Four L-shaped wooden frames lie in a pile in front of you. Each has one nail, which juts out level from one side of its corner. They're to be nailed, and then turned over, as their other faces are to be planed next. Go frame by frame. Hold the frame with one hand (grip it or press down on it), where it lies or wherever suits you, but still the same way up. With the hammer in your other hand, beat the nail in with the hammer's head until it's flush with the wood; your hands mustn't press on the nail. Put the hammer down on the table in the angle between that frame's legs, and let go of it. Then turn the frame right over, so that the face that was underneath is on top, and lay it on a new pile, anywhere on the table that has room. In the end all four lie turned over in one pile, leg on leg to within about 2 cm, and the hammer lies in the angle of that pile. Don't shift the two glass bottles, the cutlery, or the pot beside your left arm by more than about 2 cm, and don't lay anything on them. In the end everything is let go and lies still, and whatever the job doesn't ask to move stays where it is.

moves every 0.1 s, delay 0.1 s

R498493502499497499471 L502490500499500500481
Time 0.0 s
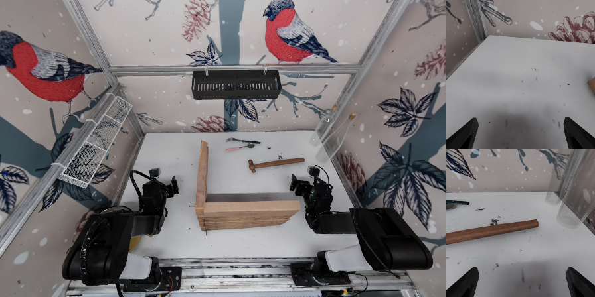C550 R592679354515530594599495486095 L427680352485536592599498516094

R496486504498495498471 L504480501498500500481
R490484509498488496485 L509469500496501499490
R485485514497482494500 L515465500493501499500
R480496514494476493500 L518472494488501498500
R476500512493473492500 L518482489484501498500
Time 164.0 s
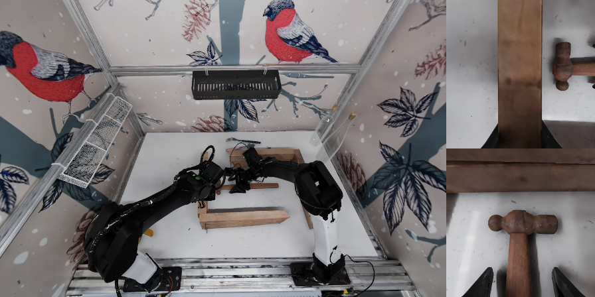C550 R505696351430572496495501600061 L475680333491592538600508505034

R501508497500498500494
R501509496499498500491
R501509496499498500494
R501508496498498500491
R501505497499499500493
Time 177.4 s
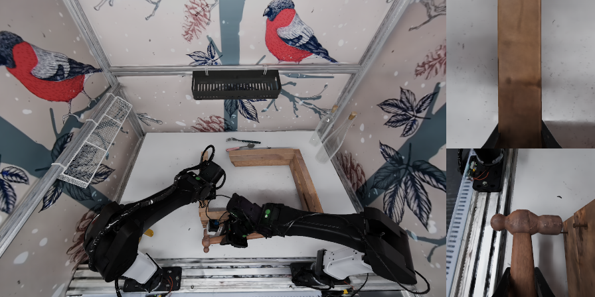C550 R493678282438576482487512598024 L475680335492592540600506505034

R498502485515498495490 L482531457477502508490
R506506516518510492490 L483531457477502508490
R510506539519518492490 L483531457477502508490
R515499549506516497490 L483531457477502508490
R518492551493511502490 L482531458477502508490
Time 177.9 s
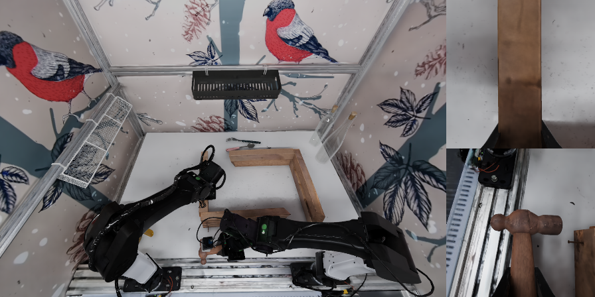C550 R493680282442582496490498599024 L475680335492592540600506505034

R516489551491512505490 L482531458477502508490
R511488542494512506490 L483531457477502508490
R502488517496507505490 L483531457477503508490
R497487502496502505490 L483531457477503508490
R497488502498502504490 L482531457477502508490
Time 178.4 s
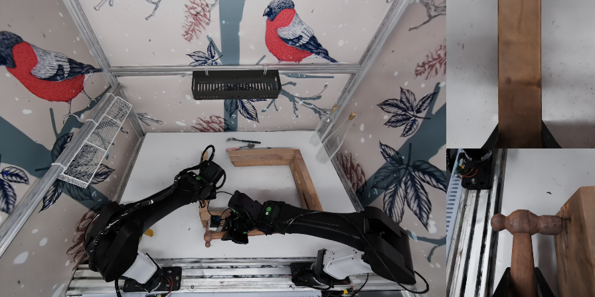C550 R496679290438578489496511599024 L476680335493591540600506506034

R495488492497498504490 L483531457477503508490
R494487483496494505490 L482531457477503508490
R493486478495491505490 L482531457477503508490
R494487480496492505490 L483531457477503508490
R493487481499492505490 L483531456477503508490
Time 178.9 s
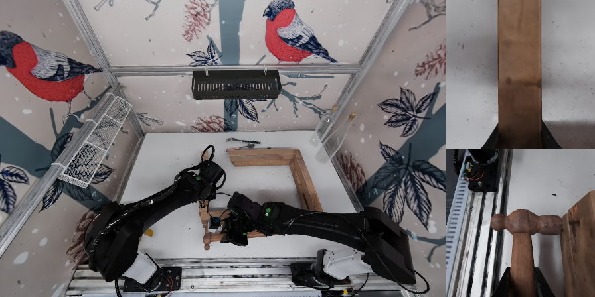C550 R495678287438577485493514599024 L476680335493591540600506506034

R492487484501492505490 L483531456477503508490
R492487484502492505490 L482531457477503508490
R492487487503493505490 L482531457477503508490
R492487489503494505490 L482531457477503508490
R492487491504494506490 L483531456477503508490
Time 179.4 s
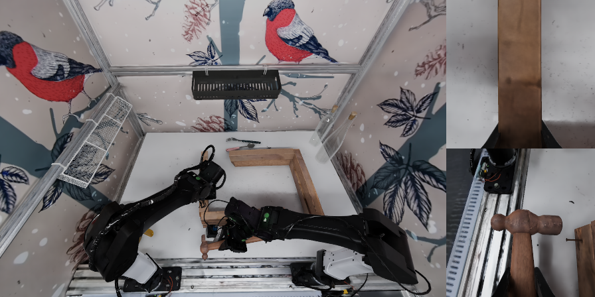C550 R493678281438576480485514598024 L476680335493591540600506506034

R492488492504495506490 L483531456477503508490
R492488494505495505490 L483531456477503508490
R494489496504496504490 L482531457477503508490
R496490499503497504490 L482531457477503508490
R496490501503498504490 L482531457477503508490
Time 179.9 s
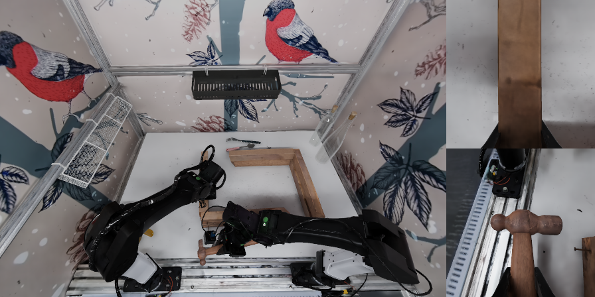C550 R492677278437575479481511597024 L476680335493591540600506506034

R496490501503498504490 L483531456477503508490
R497490501503499503490 L483531456477503508490
R497490501502499503490 L483531456477503508490
R497491501502499503490 L482531457477503508490
R498491501502499503490 L482531457477502508490
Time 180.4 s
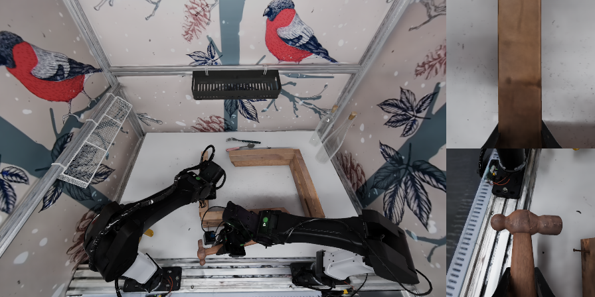C550 R491677278437575479480510597024 L476680335493591540600506506034

R497491501501499503490 L483531457477503508490
R498492501 L483531456477503508490
R498494501 L483531457477503508490
R499497500 L482531457477502508490
L482531457477502508490
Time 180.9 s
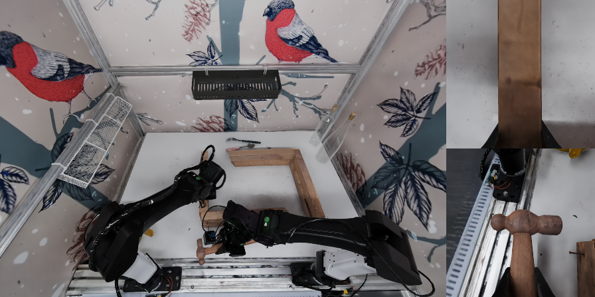C550 R491675278435574480479508597024 L476680335493591540600506506034

L483531457477503508490
L483531457477503508490
R501500503501499501490 L483531457477503508490
R501499506503499503490 L482531457477503508490
R501498507504498505490 L482531457477503508490
R501499507504498505490 L483531457477503508490
R502501507504498505490 L483531456477503508490
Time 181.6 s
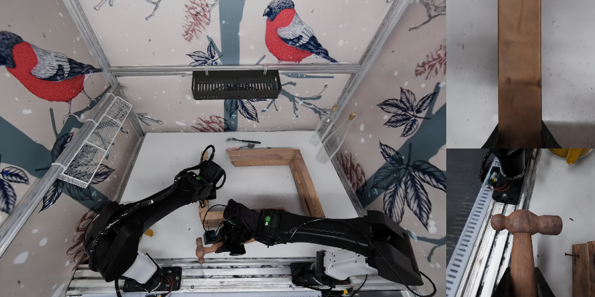C550 R490672280432571482477503597024 L476680335492591540600506506034

R504506503502498502490 L483531456477503508490
R505509500 L482531457477503508490
R505509499 L482531457477502508490
R505510498 L483531457477503508490
R505510499 L483531456477503508490
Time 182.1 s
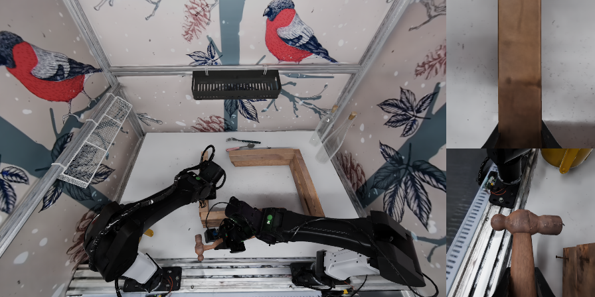C550 R490671281431570483476500597024 L476680335492591540600506506034

R505510499 L483531457477503508490
R504508499 L482531457477502508490
R502504499 L482531457477502508490
L483531457477503508490
L483531457477503508490
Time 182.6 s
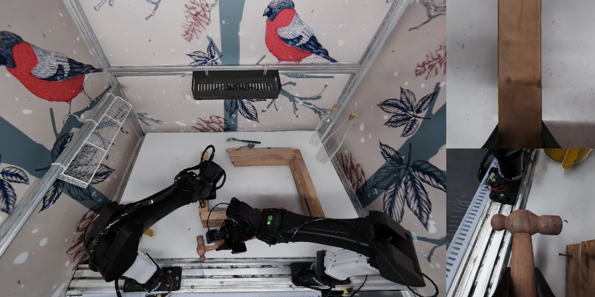C550 R491673281431570482476501597024 L476680335492591540600506506034

L483531457477503508490
R501502500 L482531457477503508490
R501502500 L482531457477503508490
L483531456477503508490
L483531456477503508490
L483531457477503508490
R504509501505504494490 L482531457477502508490
R509517502511508489490 L482531457477503508490
R512519518514515487490 L482531457477503508490
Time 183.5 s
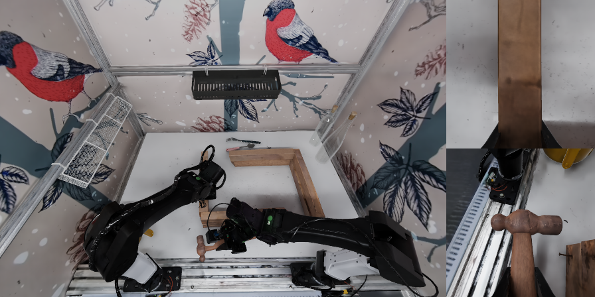C550 R491674281432572486477498597024 L476680335492591540600506506034

R516518532515520487490 L483531457477503508490
R519510545504518493490 L483531456477503508490
R521501549493512499490 L483531456477503508490
R519497550492514502490 L483531457477503508490
R514495542494514503490 L482531457477502508490
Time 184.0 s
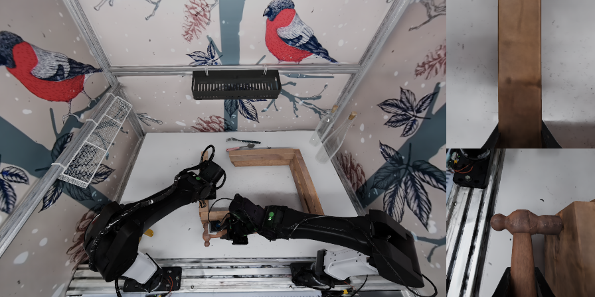C550 R496677292435576496490497599024 L476680335493591540600506506034

R505496522497510501490 L482531457477503508490
R499496506497505501490 L482531456477503508490
R495496491497500501490 L483531456477503508490
R493495479496495502490 L483531456477503508490
R487493469500490503490 L482531456477503508490
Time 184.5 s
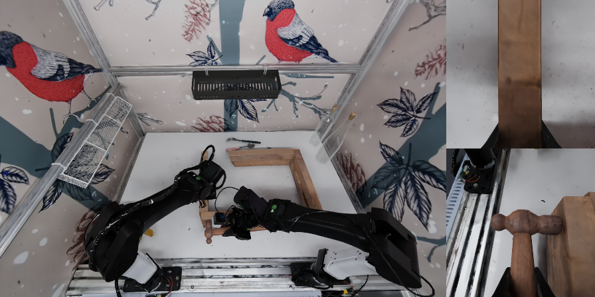C550 R497676292432573489490505599024 L476680335493591540600506506034

R481492460505486505490 L482531457477503508490
R488501469510492498490 L482531456477502508490
R498511485514501492490 L482531456477503508490
R507514516517513488490 L482531456477503508490
R512514538518521488490 L482531457477502508490
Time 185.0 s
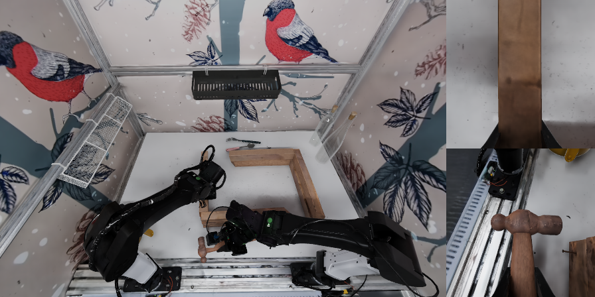C550 R492677280434575488478497598024 L476680335493591540600506506034

R518507548506518494490 L482531456477503508490
R521500549494512500490 L482531456477503508490
R519496550492514503490 L482531456477503508490
R514494541494514503490 L482531456477503508490
R505495521497510502490 L482531456477503508490
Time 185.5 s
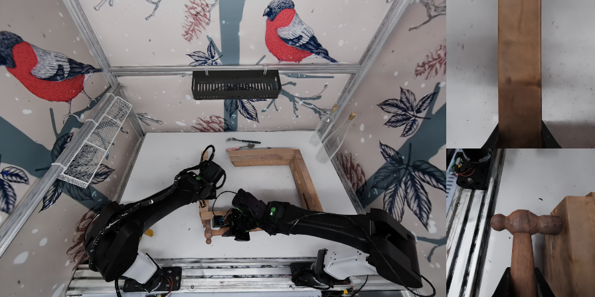C550 R497677293433574492490502600024 L476680335493591540600505506034

R499494505497505501490 L482531456477503508490
R495494492497500501490 L482531456476503508490
R493493480496495502490 L482531456476503508490
R486492470500490504490 L482531456477503508490
R480490461505485505490 L483531455477503508490
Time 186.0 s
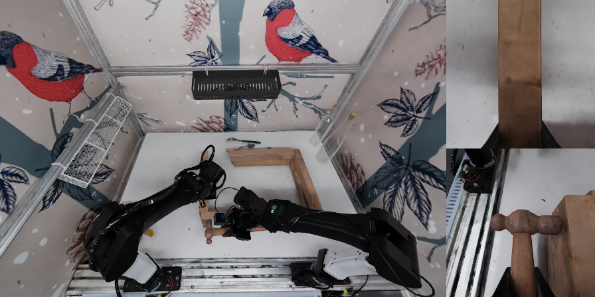C550 R496676290432573488488506599024 L476680335493591540600505506034

R487499469510492499490 L483531455476503508490
R497509484514500492490 L482531456476503508490
R505512515517513489490 L482531456477503508490
R511511538518521489490 L483531455477503508490
R517505549506519494490 L483531455476503508490
